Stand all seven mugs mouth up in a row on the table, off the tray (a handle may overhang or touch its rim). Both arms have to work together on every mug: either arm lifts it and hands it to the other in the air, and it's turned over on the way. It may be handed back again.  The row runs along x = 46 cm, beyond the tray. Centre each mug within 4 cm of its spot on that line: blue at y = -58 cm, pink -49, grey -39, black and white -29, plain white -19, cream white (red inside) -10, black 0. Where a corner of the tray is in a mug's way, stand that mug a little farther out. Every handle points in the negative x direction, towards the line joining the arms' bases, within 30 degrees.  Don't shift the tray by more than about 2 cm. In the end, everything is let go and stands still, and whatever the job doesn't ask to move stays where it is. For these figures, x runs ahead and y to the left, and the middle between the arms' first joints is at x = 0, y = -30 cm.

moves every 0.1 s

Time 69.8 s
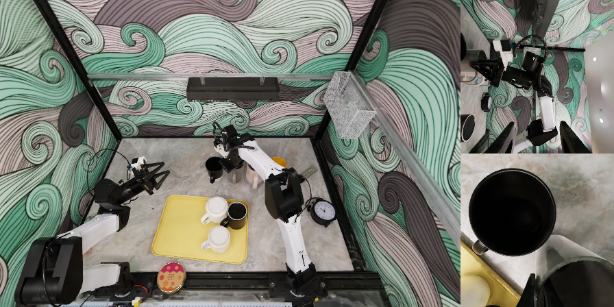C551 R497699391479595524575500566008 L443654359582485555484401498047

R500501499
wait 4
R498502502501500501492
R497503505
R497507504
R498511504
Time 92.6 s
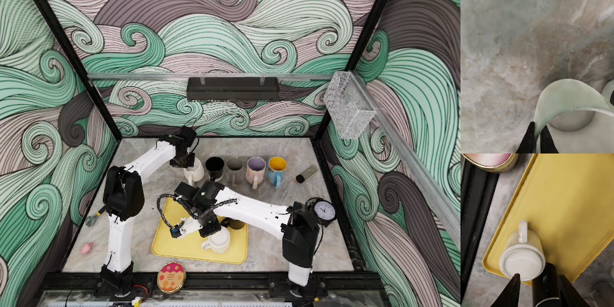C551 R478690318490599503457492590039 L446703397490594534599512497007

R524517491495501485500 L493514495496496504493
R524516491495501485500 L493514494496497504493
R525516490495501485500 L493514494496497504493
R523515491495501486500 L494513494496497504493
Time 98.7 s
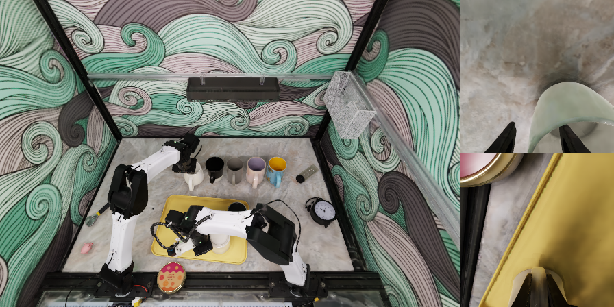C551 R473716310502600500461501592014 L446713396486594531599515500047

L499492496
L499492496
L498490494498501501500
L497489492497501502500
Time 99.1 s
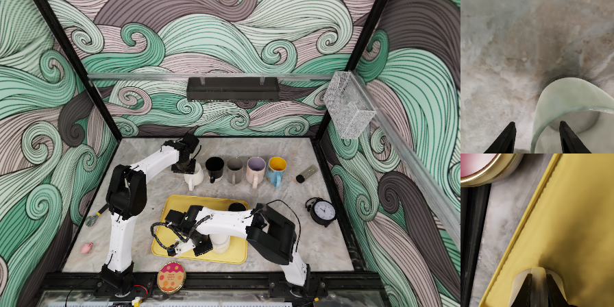C551 R473716310502600500461501592014 L445712395485594530599515499047

R505496497499500498490 L498481495497501501500
R508493494498501496490 L499473498
R511479488498502494490 L501467501
R513465482497502492490 L502467501501501499500
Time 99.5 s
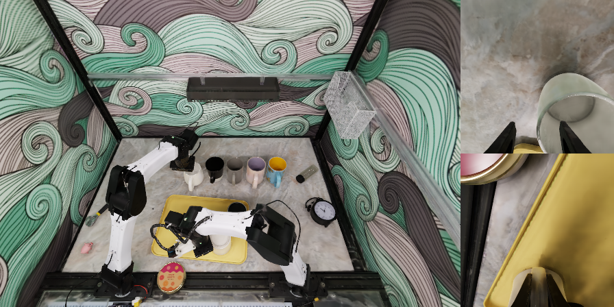C551 R474715309505600499461503592014 L445706394485595528599516499047

R491443482500498505490 L511465500501500490500
R471428483502494518490 L519462500502499481500
R471421488505489531490 L525457496504496469500
R477418494506486539490 L525454493505494461500
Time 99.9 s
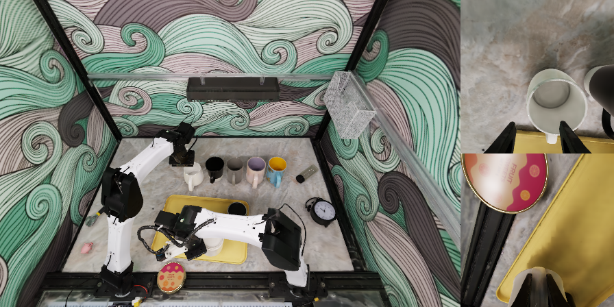C551 R467698303488599501456494590014 L449696392501596528600498500047

R490425506508483542490 L523458485504493456500
R494434515511481542490 L524463483503493453500
R494441528515481543490 L526468481502494452500
R492441537519481545490 L528468482502495451500
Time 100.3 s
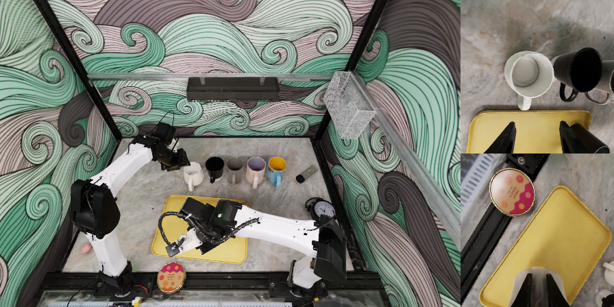C551 R471683306456590503450472582014 L452686382536588530591459511047

R491436542523480547490 L528465483503495451500
R490430544527480549490 L527460483503496450500
R490425544531480550490 L524456483504497450500
R491422542534480551490 L521452483504498451500
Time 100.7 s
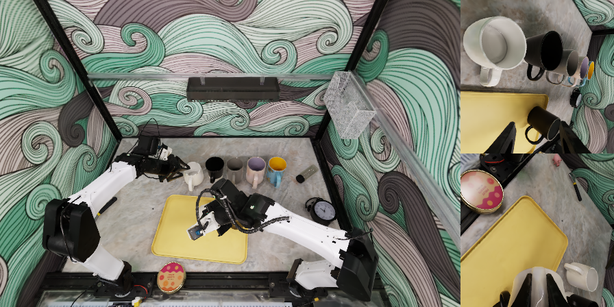C551 R475675320427568508456445571014 L455680372567566534563425521047

R492419537535480551490 L518451481503500453500
R494415533537480551490 L516450479503501454500
R495414526538480549490 L512451476502503457500
R498413521539480546490 L508453473502505460500
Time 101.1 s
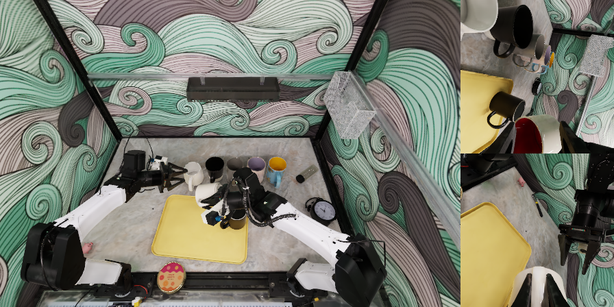C551 R476666332408537510475422557014 L457672362586536536527408527047

R497423516537481540490 L504458475502506466500
R496437514533484533490 L501465476502506472500
R497453509527487524490 L501474481503505481500
R498462506522491518490 L500481486503505487500
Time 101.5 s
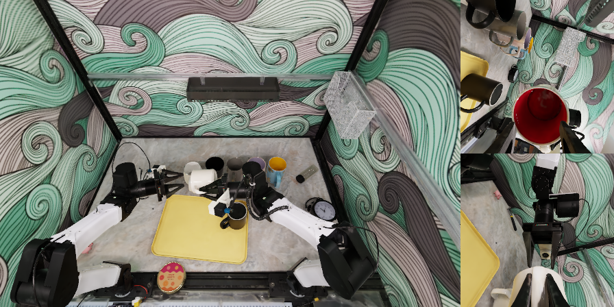C551 R474659338401514503488410543014 L457667354593515535504405532047

R501463502519494515490 L501483494505504492500
R502464500517496513490 L501486499505503495500
R503466499516497511490 L501489501505503497500
R504469500515498510490 L501491501505502498500
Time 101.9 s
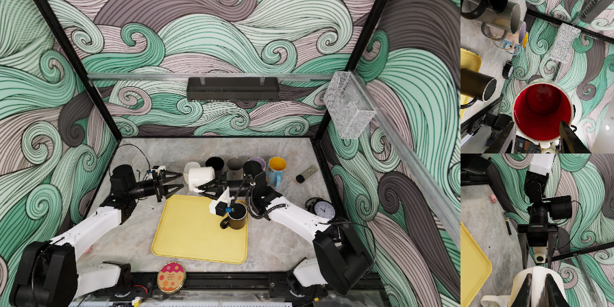C551 R474657338400510500491408539014 L457665353593511534500405532047

R504471501514499509490 L501492501505502498500
R504471501514499509490 L501493501505502498500
R503473501513499508490 L501494501505502499500
R502476500512499507490 L500498501503501499500
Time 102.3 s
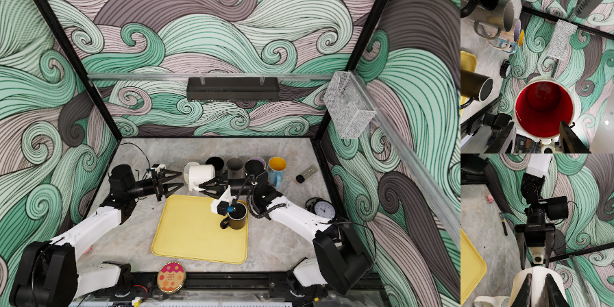C551 R474655338400507500494407536014 L457663353594508533499404528047

R501479499510500506490
R501482500509500505490 L500502502
R501485500507500504490 L500502502
R501489500505501503490 L500502501
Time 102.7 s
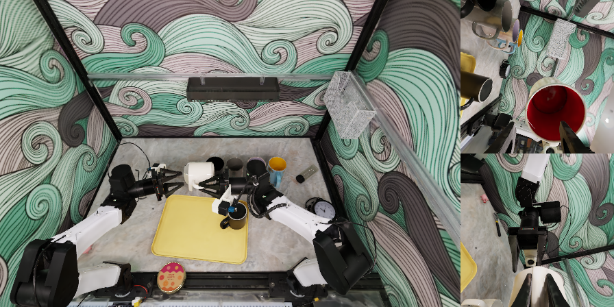C551 R474652338400503499497405530014 L457663353594508532499404527047

R500492500503501502490
R500494501
R499498501
hold
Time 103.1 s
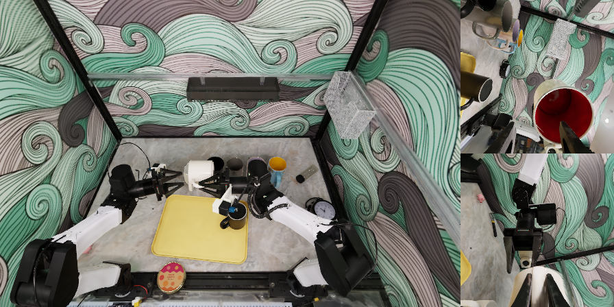C551 R475650338400501499499404528014 L457663353594508532499404527047

hold
L502501503500497501500
L504501507500494501500
L517501505500495501500
R500502501 L530500502500496501500
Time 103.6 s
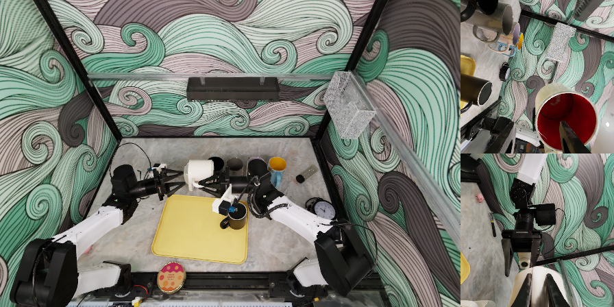C551 R475650338400501499499404527014 L460664354594509534499404527047

R500502501 L535500497500500501500
R500502501 L532500497500501501500
R500502501 L519498502
R500502501 L509494505502498499500
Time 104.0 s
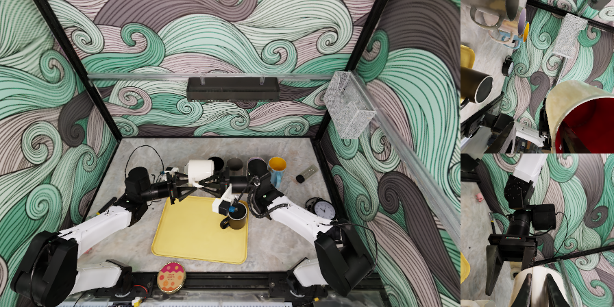C551 R475650338400501500499404527014 L469667351595512530502405531047

R500502501 L503490507504497499500
L501488506504497499500
L502489505504498499500
L502490504504499499500
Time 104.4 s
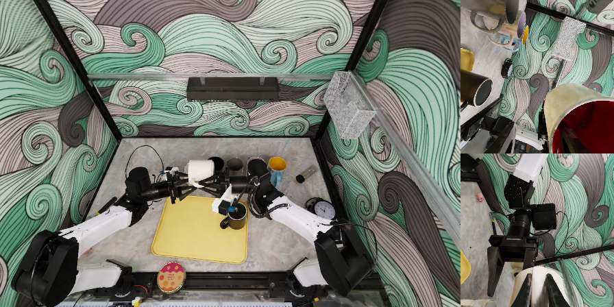C551 R475650338400501500499404528014 L469666352594511532501405530047

L502490503504499499500
L502491502503500499500
L501495501
L500498500
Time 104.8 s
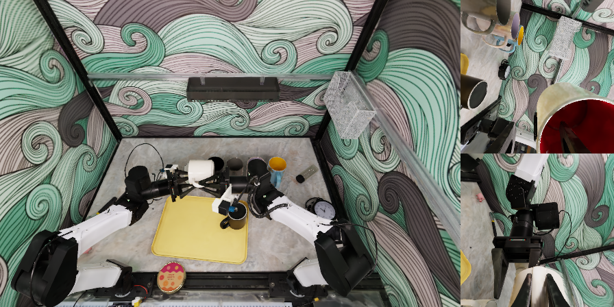C551 R475650338400501500499404528014 L470664353594510533500404527047

hold
hold
hold
L500501499500500500460
L500501500500500500460
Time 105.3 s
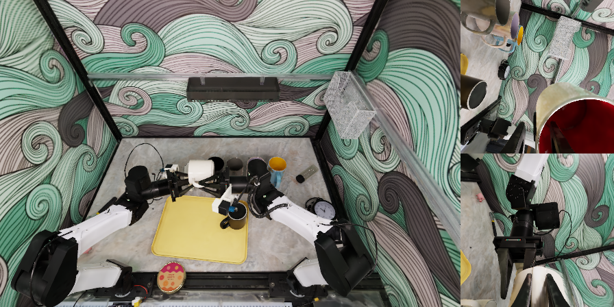C551 R475650338400501500499404528014 L470664353594509533500404527018

L500501500500500500472
L500502499500500500492
L500501499501500501494
L500501499501500501494
L500501499501500501494
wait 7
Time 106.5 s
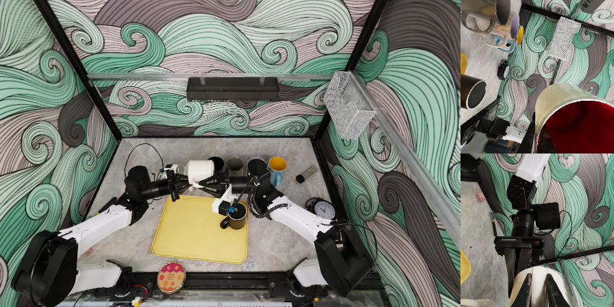C551 R475650338400502500498404527014 L470664353594509533499404528007

hold
hold
hold
R500500500500500500526
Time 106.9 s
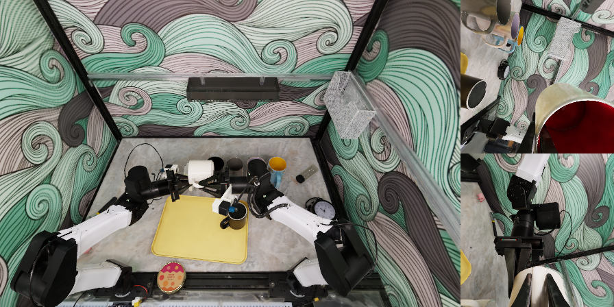C551 R475650338400501499498404528016 L470664353594510534500404528007

R500500500500500500526
R500500500500500500521
R500506500 L501498500
R500506500 L501498500
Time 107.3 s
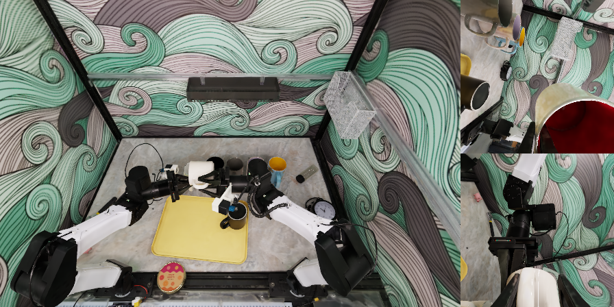C551 R474649338400500500500404527039 L470665353594511534502404526007

R500506499 L501498500
R500506499 L501498500
R500506499 L501498500
R500506500 L501497500
R504506496499498498500 L499497499499501498494
R508506493498496498500 L498498498500502499494
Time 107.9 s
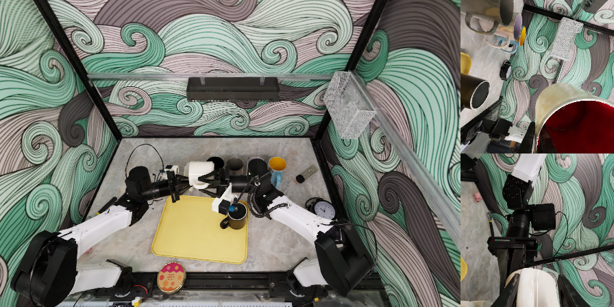C551 R475649338400500499500404527039 L470665352594511533501404528007

R522508495496497498500 L491499496500503499494
R536508498494499498500 L485499495500504500494
R538509505485508497500 L477505497500503503494
R533509510477515497500 L471509501501502506494
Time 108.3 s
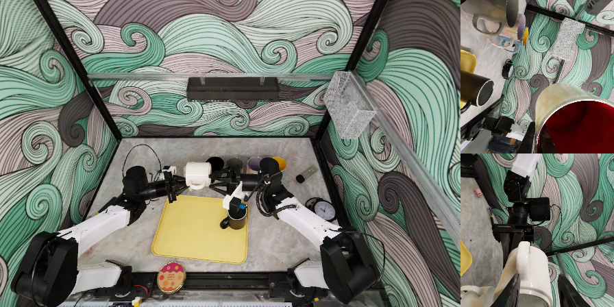C551 R484647341400500505502404529040 L466667353594513533503405530007

R519514512465520497500 L470511505503501510494
R512524517454526497500 L473510508505501513494
R507531519448530498500 L476505511507501515494
R505535518446532499500 L478501514508502517494
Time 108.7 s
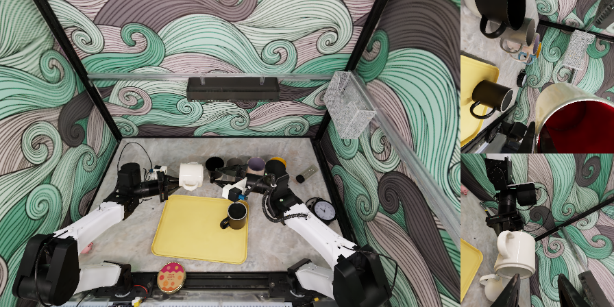C551 R488646345404504527513418556040 L457673357590524536515405528007

R505539515446533500500 L476505515507502518494
R507541515447535500500 L475510515505501520494
R511540513449536500500 L472513514504501521494
R513536511452537501500 L470512514504501523494
